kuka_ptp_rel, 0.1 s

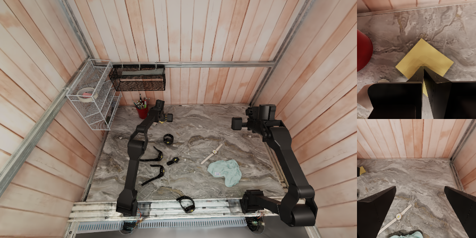R joints 0 69 75 -44 -1 1, 352 -299 292, 78 3 -63, 1 -100 -3, 86. L joints -14 144 120 -32 -6 -7, 598 175 21, 55 -3 -83, -9 -100 -2, 0. Camera -112 57 892, 63 -1 -78, -2 -100 0

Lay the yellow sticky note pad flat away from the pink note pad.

L: PTP_REL {A1 0.02, A2 -0.38, A3 -0.57, A4 0.14, A5 1.82, A6 2.85}
